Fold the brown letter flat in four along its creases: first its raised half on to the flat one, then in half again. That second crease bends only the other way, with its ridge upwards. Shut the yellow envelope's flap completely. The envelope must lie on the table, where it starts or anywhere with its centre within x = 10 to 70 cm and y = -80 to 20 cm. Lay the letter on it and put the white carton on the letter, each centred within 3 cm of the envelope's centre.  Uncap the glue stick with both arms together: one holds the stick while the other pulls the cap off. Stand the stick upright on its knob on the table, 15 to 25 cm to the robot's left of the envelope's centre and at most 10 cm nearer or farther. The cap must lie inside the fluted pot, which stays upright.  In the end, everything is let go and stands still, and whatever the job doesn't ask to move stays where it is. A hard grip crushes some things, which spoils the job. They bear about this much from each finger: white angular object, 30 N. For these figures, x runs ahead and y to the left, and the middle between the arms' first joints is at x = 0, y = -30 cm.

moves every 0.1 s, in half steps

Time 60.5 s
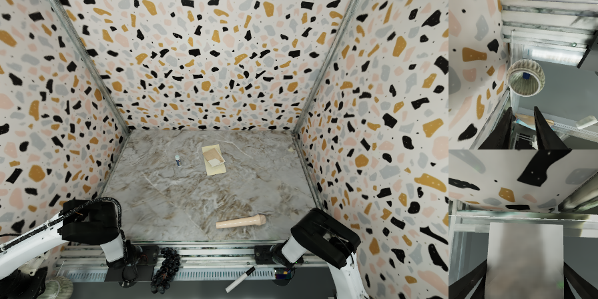C551 R614716241551586502503501400085 L349686254482598490597519514032

R483404545499492506500
R483390562496484507500
R479418573498478512500
R469452581501478516500
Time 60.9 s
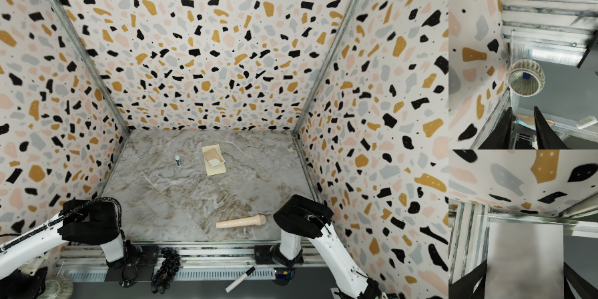C551 R612702250549587504510499400085 L349686254482598490597519514032

R466476579500478518500
R466480575498476518500
R469480573497476516500
R467480571495476515500
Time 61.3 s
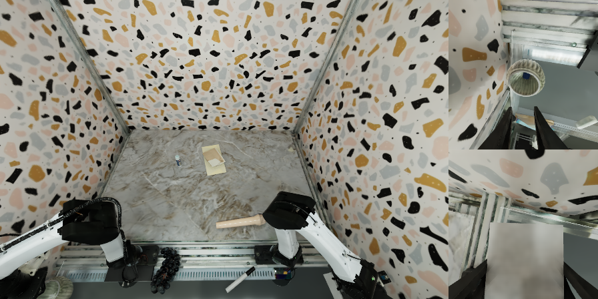C551 R609699262542590509522500403085 L349686254482598490597519514032

R467482571495476515500
R465482570494478517500
R466484569496480518500
R464484566496482518500
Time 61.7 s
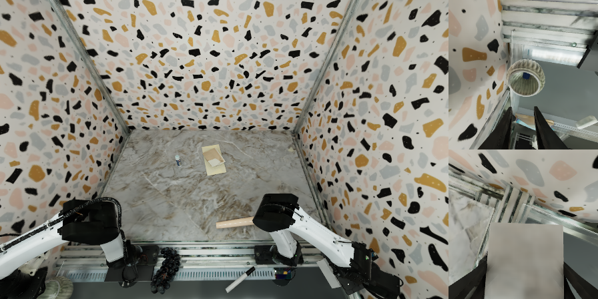C551 R605697274534593513537500407085 L349686254482598490597519514032

R465482564495484515500
R467480563493484513500
R467478561494484511500
R468478557494486511500
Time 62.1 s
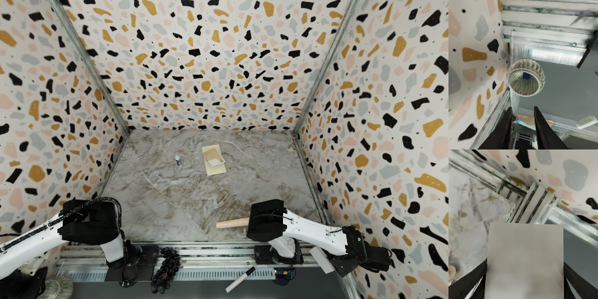C551 R600696286525596515550501413085 L349686254482598490597519514032

R470478557492486511500
R472476556492486509500
R472476556493486507500
R473476552491488506500
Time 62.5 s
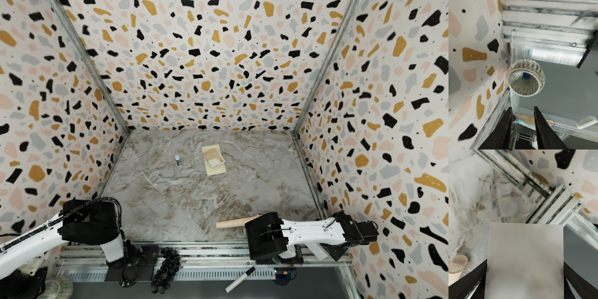C551 R595696297516597516562502422085 L349686254482598490597519514032

R473478554491488504500
R473478552491488504500
R473480552493490503500
R475482552493490503500
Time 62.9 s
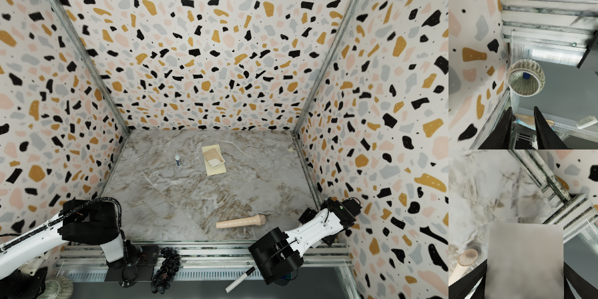C551 R590695307511598514572502431085 L349686254482598490597519514032

R473482552493490503500
R473482554496488501500
R473480554498488498500
R471480553499488496500
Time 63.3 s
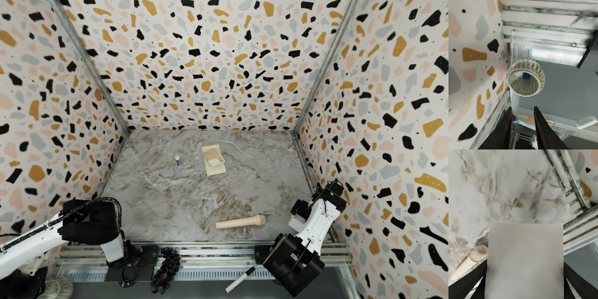C551 R583696317504599511580503440085 L349686254482598490597519514032

R470478555503488495500
R470478557505488495500
R470480557507488493500
R468480559510486492500
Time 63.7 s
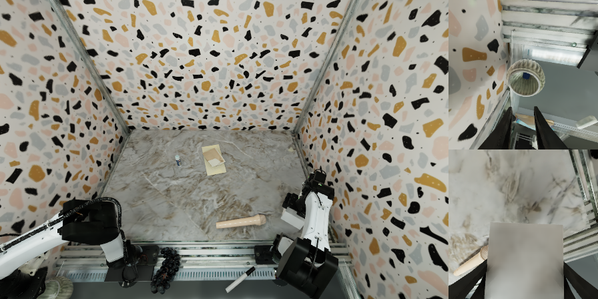C551 R576696325502599511586504450085 L349686254482598490597519514032

R466478558512486492500
R465478560512488490500
R465478560514488491500
R463478562516486491500
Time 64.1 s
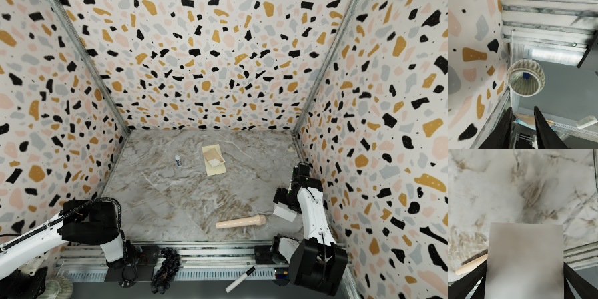C551 R567696332502599514592504460085 L349686254482598490597519514032

R463476564516486491500
R462474566518486491500
R462474568518486491500
R462476568520486492500
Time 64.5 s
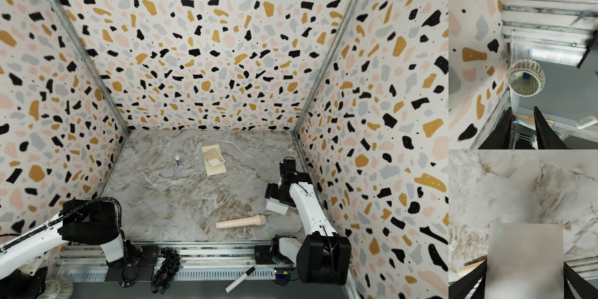C551 R559696339502598518595504470085 L349686254482598490597519514032

R459476569520486492500
R459474571520486492500
R457474573520486492500
R456474575522486494500
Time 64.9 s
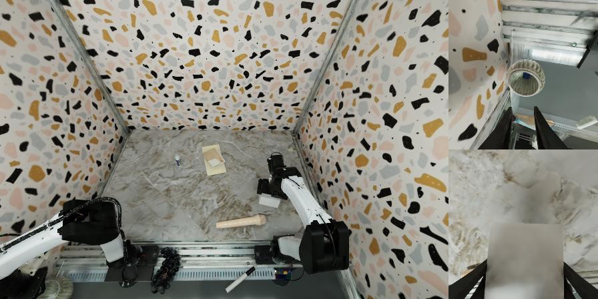C551 R551697347501598522598503480085 L349686254482598490597519514032

R456474575522484494500
R456474575521484496500
R454474576521484496500
R452474576521484496500
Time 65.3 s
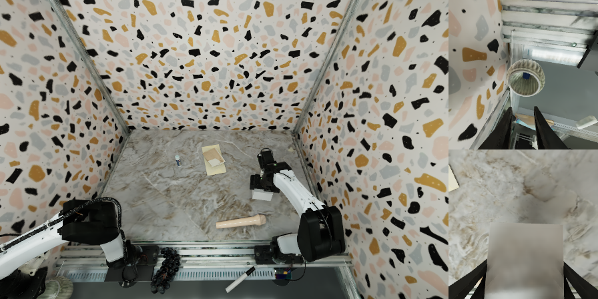C551 R543698355500597525599503490085 L349686254482598490597519514032

R450474576521484496500
R450474576521484498500
R448474575521482498500
R448476575521482498500
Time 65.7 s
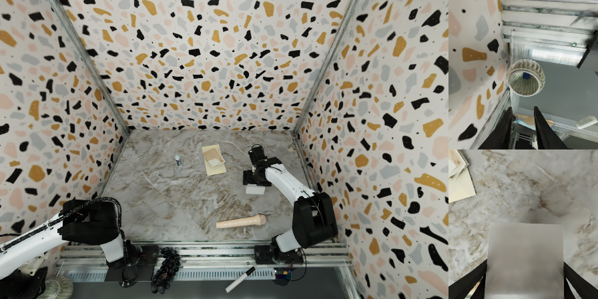C551 R535699363497596529600503498085 L349686254482598490597519514032

R446476577521480498500
R446476577520480500500
R446474577520480500500
R444474576520480500500
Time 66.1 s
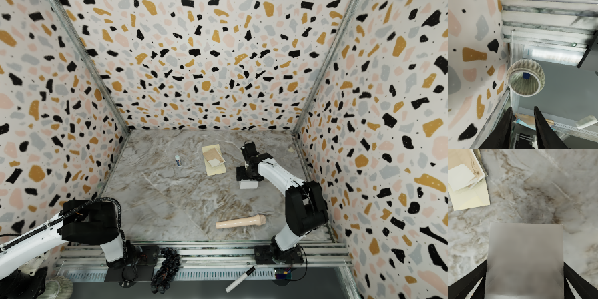C551 R527700371495595531600504507085 L349686254482598490597519514032

R440474576520480502500
R438474575520478502500
R438474573520478502500
R436474573520478502500
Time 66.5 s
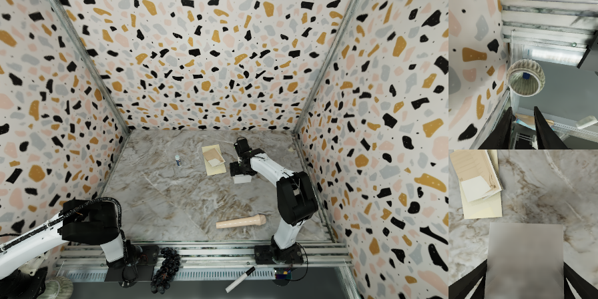C551 R519701379492594534599503516085 L349686254482598490597519514032

R434474572520478504500
R432474572520478504500
R432474572520476504500
R431474570520476504500
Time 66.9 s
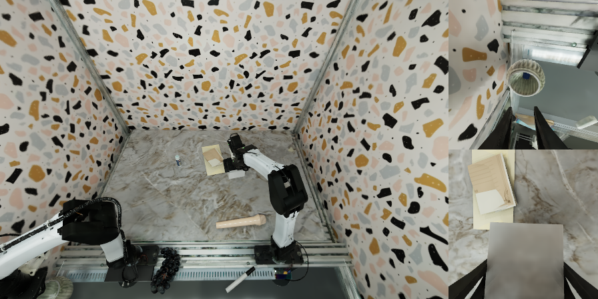C551 R511703387488592537597503525085 L349686254482598490597519514032

R431474570519476506500
R431474570517476506500
R431472570517476506500
R431472570517476506500
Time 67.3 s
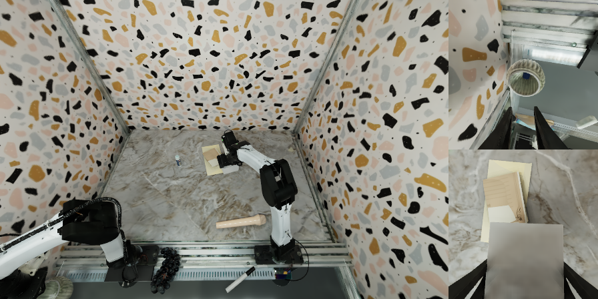C551 R503704396483591539594503534085 L349686254482598490597519514032

R432474566518476504500
R430474565518476504500
R430478563518478504500
R433482560516478503500
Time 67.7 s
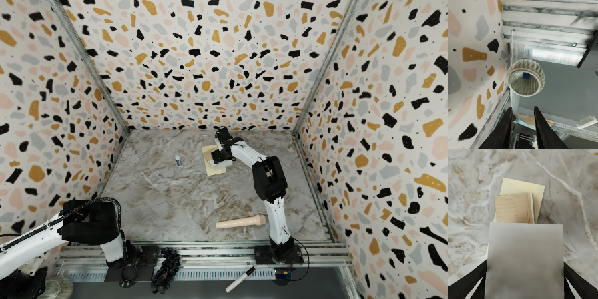C551 R494705405479589541590502543085 L349686254482598490597519514032

R451480541512484502500
R458486536510486502500
R463490531509490504500
R460492535509490504500
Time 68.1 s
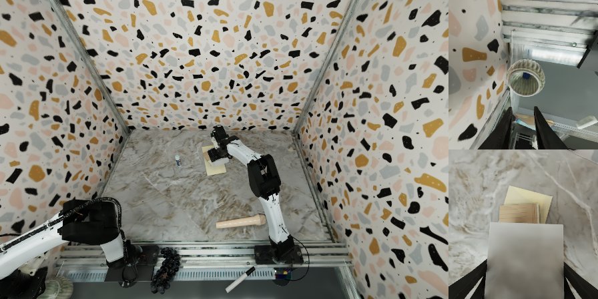C551 R489707409477588541588502547085 L349686254482598490597519514032

R466490528509492504500
R468488526509492504500
R471484525511494504500
R470480527511494504500
